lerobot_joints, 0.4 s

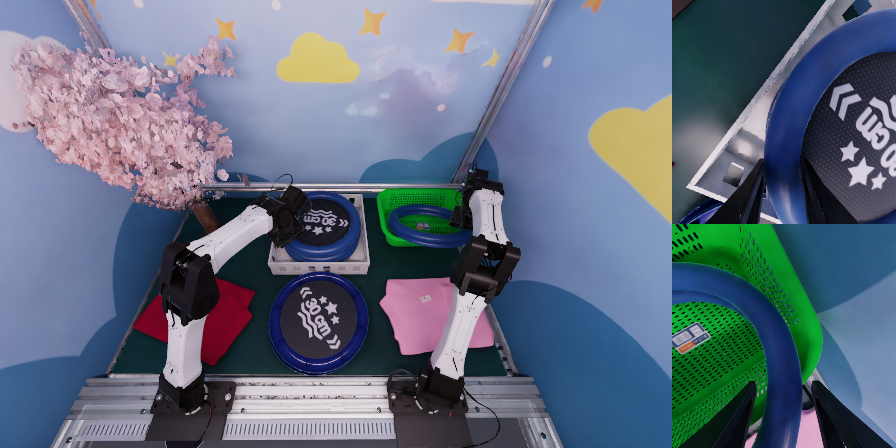R joints -20 136 134 -71 17 7, 474 -529 126, 15 -36 -92, -52 -82 24, 60. L joints -29 123 110 -60 -13 -68, 440 99 115, 36 6 -93, 61 -77 18, 38. Camera -53 -55 795, 63 -1 -77, 0 -100 1
{"right_j1.pos": -19.8, "right_j2.pos": 135.9, "right_j3.pos": 134.5, "right_j4.pos": -71.4, "right_j5.pos": 17.1, "right_j6.pos": 6.9, "right_grip.pos": 66, "left_j1.pos": -29.1, "left_j2.pos": 123.2, "left_j3.pos": 109.9, "left_j4.pos": -59.6, "left_j5.pos": -13.2, "left_j6.pos": -67.5, "left_grip.pos": 41}

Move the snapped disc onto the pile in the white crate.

{"right_j1.pos": -20.0, "right_j2.pos": 136.2, "right_j3.pos": 134.5, "right_j4.pos": -71.2, "right_j5.pos": 16.9, "right_j6.pos": 6.7, "right_grip.pos": 63, "left_j1.pos": -29.1, "left_j2.pos": 123.1, "left_j3.pos": 109.8, "left_j4.pos": -59.9, "left_j5.pos": -12.9, "left_j6.pos": -67.5, "left_grip.pos": 20}
